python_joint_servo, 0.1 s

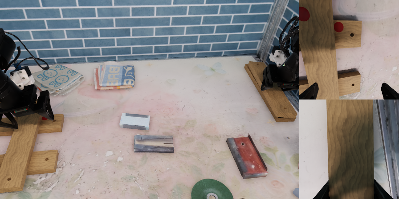R joints -17 134 110 -45 -7 -12, 522 -441 45, 38 2 -93, -5 -100 -4, 58. L joints 1 93 65 -51 13 -6, 322 270 97, 18 -22 -96, 8 -97 24, 93. Camera -124 1 561, 75 -4 -66, -3 -100 3
right.servo_j([-0.295, 2.339, 1.922, -0.779, -0.125, -0.214])
right.gripper.move(0.058)
left.servo_j([0.013, 1.628, 1.135, -0.897, 0.229, -0.111])
left.gripper.move(0.093)

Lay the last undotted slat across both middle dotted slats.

right.servo_j([-0.275, 2.188, 1.823, -0.821, -0.278, -0.149])
right.gripper.move(0.018)
left.servo_j([-0.005, 1.605, 1.191, -0.928, 0.416, -0.171])
left.gripper.move(0.094)
